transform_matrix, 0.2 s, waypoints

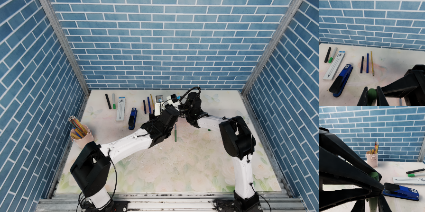R 402 59 206, -13 99 -1, 99 13 -2, 17. L 400 65 236, 93 12 -35, 13 -99 0, 12. Camera -120 73 888, 64 -2 -77, -1 -100 1
right matrix: 0.017 0.991 -0.133 0.402 0.009 0.132 0.991 0.059 1.000 -0.018 -0.006 0.206; gripper: 0.017
left matrix: 0.343 0.134 0.930 0.400 0.049 -0.991 0.125 0.065 0.938 0.003 -0.347 0.236; gripper: 0.012

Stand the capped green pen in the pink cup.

right matrix: 0.017 0.991 -0.133 0.402 0.009 0.132 0.991 0.058 1.000 -0.018 -0.006 0.206; gripper: 0.030
left matrix: 0.343 0.134 0.930 0.400 0.049 -0.991 0.125 0.065 0.938 0.003 -0.347 0.237; gripper: 0.000
